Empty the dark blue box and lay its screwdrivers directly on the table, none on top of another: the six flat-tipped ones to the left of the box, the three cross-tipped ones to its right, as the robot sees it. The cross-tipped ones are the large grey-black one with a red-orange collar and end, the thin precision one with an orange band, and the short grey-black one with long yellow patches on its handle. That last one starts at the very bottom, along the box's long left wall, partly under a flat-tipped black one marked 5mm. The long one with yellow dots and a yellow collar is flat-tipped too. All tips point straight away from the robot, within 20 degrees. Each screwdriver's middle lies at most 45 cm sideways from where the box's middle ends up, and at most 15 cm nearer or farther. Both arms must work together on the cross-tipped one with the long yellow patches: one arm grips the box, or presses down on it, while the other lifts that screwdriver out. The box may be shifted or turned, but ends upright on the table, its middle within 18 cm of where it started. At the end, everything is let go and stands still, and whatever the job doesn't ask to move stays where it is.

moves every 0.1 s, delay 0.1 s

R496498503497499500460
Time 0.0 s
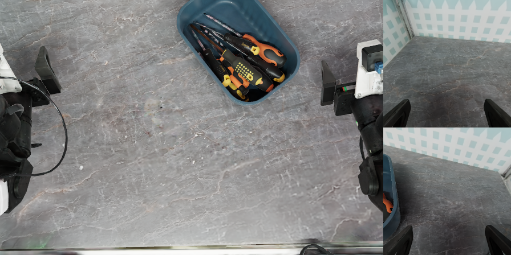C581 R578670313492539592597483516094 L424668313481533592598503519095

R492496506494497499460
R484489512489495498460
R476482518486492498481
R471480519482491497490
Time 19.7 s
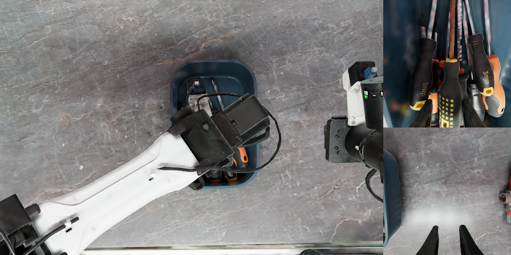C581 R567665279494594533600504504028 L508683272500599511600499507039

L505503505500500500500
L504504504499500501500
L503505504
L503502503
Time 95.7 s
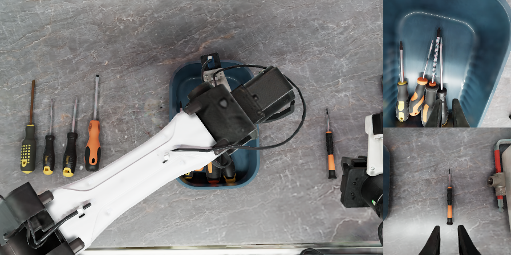C581 R574667265496587549600504502024 L519677282506598517598491519015

L499531500495500505500
L498523500496500504500
L500517501497500502500
L501511502
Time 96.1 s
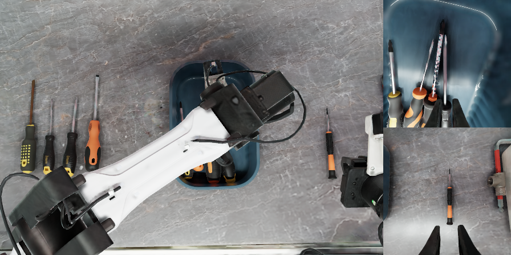C581 R574667265496587549600504502024 L518685282500599513598497519015

L501511502498500501500
L500511501
L500512501498500501500
L499512501497500502500
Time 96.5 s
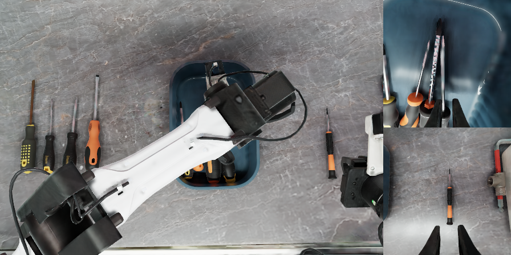C581 R574667265496587549600504502024 L519688282499599512598498519015

L499514501497500502500
L499514500497500502500
L497510499497500502500
L498507499
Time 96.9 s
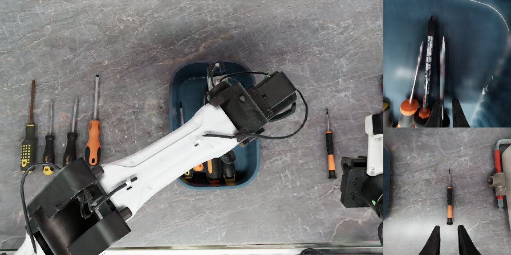C581 R574667265496587549600504502024 L519691283498599511598500519015

L498504499
L497504499
L497504499
L497504499
L497504499
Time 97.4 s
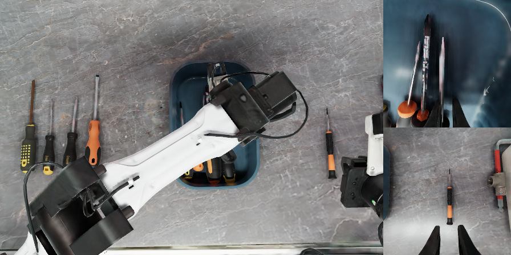C581 R574667265496587549600504502024 L519691283497599511598501519015

L498503499
L498502499
L498501499
L498501499
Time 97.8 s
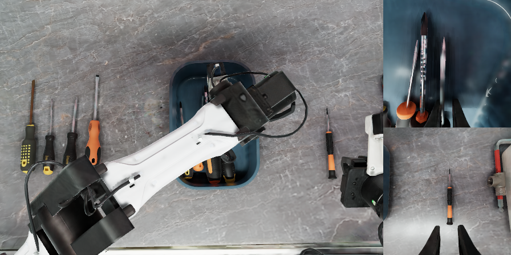C581 R574667265496587549600504502024 L519692282497599510598501519015

L498501499
L498501499
L498501499
L498501499
L499501499
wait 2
L498501500500500500486
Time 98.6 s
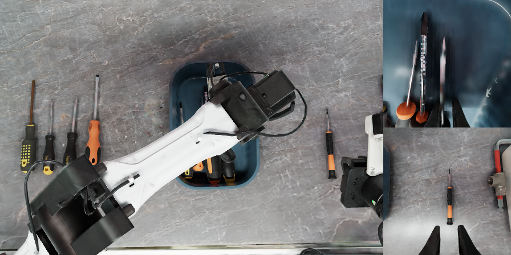C581 R574667265496587549600504502024 L519692282498600509598500519015

L499501500500500500486
hold
hold
hold
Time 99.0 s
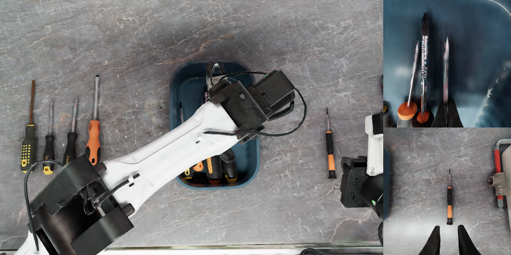C581 R574667265496587549600504502024 L519692282497600509598501519004

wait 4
L500492503502500498497
L500484506503500497497
L501469510505500494497
L501455513507500491497
L502454513507500491497
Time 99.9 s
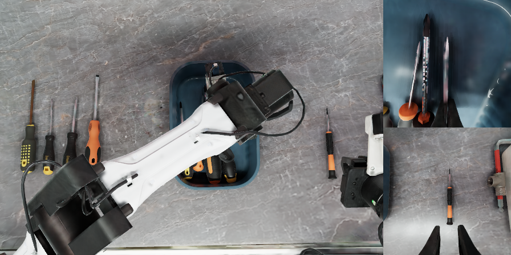C581 R574667265496587549600504502024 L518692283498600509598500519004

R493500502499499500495 L506442512509501488497
R486500504498499501495 L509437509510502487497
R483499506 L509440507510502487497
R477499510498502501500 L499441506510502488497
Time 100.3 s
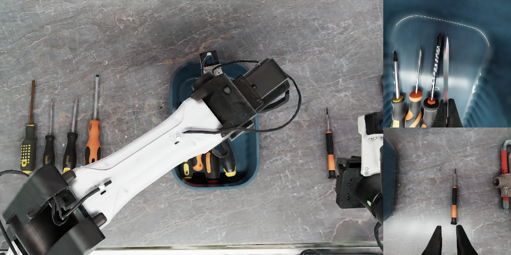C581 R570667265493588547600505506020 L518681285505599515598493519004

R470498514498503501500 L488445506511502489497
R466497518498504502500 L482448507511503490497
R465496520499506503500 L476457510511504491497
R464496520499507503500 L473466511512505493497
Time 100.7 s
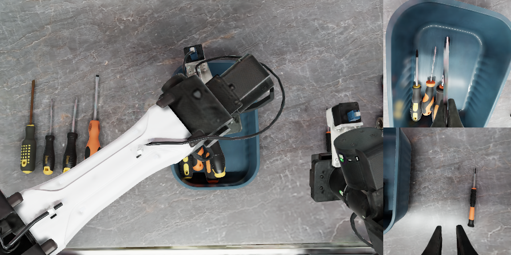C581 R559668267491591540599506509020 L511671285510598519598487518004

R461495520500506503500 L468475510511505495497
R473496517501506502500 L480477510510505495497
R474498517500505502500 L481476512512506495497
R472498516499505502500 L478476513513506495497
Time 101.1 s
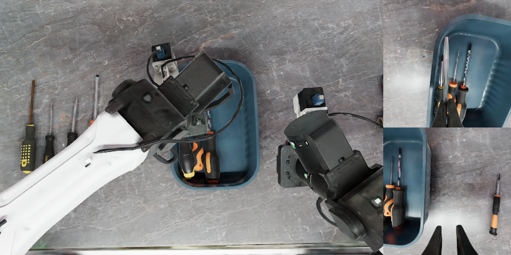C581 R547668271489592536599509508020 L499670285510597522598487515004

R462498519498503502500 L469478511513506496497
R472499515499503501500 L479476513512505496497
R472500514498503502500 L480476514513505496497
R470500513497503502500 L478477514513506496497
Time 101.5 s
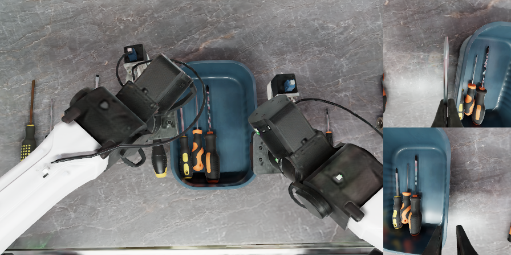C581 R536668275487593534599511507020 L487670285510596525599487511004

R461501514496502502500 L467480512513506497497
R471503509496502501500 L477478513512505496497
R472506507495502501500 L481483513510506497497
R471507507494502501500 L482491513508507498497
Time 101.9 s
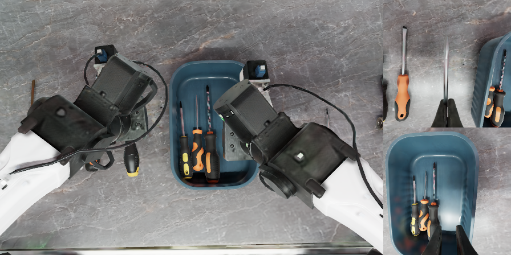C581 R525667280485594531599513507020 L475670285509595528599488508004

R464508510493501501500 L475499511506507500497
R474514505493501499500 L482509510502506501497
R488518500493501497500 L496515511499506501497
R498520497493501495500 L506520512497506501497
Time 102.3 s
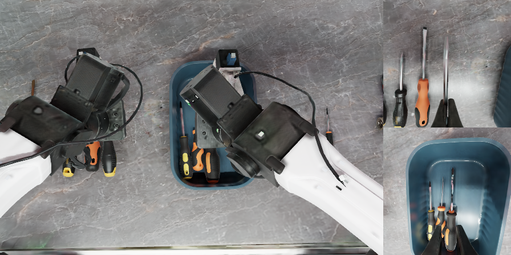C581 R515669283484595527599515506019 L465675285505597525600494506004

R501516497495501496500 L508518511497504500497
R501511498496501497500 L508513511498503499497
R502507497497501498500 L510506512500502498497
R502505498498501498500 L511506513500502498497
